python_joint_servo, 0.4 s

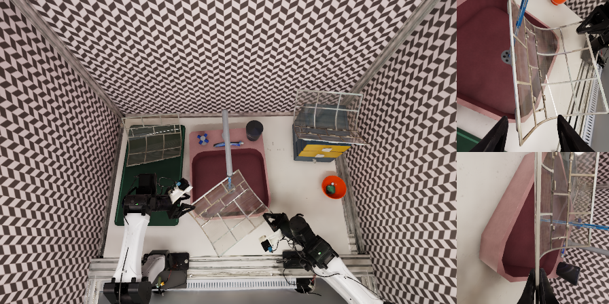R joints 39 33 25 -27 -11 -92, 172 -125 154, 49 65 -57, 44 38 81, 2. L joints -1 73 66 -74 48 49, 224 179 222, 10 -75 -66, -82 -44 37, 51. Camera 89 27 1150, 35 0 -94, -1 -100 0
right.servo_j([0.676, 0.582, 0.435, -0.467, -0.198, -1.597])
right.gripper.move(0.002)
left.servo_j([-0.013, 1.269, 1.156, -1.290, 0.840, 0.851])
left.gripper.move(0.051)

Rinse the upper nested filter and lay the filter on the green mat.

right.servo_j([0.976, 0.633, 0.512, -0.553, 0.161, -1.256])
right.gripper.move(0.000)
left.servo_j([-0.219, 0.958, 1.068, -1.246, 0.590, 0.826])
left.gripper.move(0.052)
